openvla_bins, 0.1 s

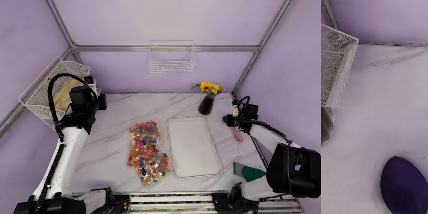R 429 71 830, 5 -6 100, 100 -3 -5, 42. L -310 -47 654, -21 -38 90, 98 -6 21, 54. Camera 795, 1 -64 -77

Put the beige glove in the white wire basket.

131 129 127 119 127 125 116 120 122 120 126 127 125 147
